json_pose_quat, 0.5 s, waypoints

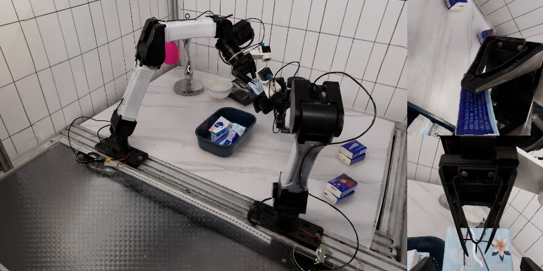R 318 -70 224, 54 84 -3, 78 -48 41, 75. L 323 -49 234, -22 -79 -57, -60 -35 72, 17. Camera -589 -391 718, 69 41 -59, 52 -86 1
{"right": {"position": [0.318, -0.070, 0.224], "rotation": [0.200, -0.542, -0.468, -0.669], "gripper": 0.075}, "left": {"position": [0.323, -0.049, 0.234], "rotation": [0.461, 0.820, -0.335, 0.054], "gripper": 0.017}}

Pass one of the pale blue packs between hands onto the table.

{"right": {"position": [0.319, -0.070, 0.224], "rotation": [0.201, -0.544, -0.462, -0.671], "gripper": 0.076}, "left": {"gripper": 0.010}}
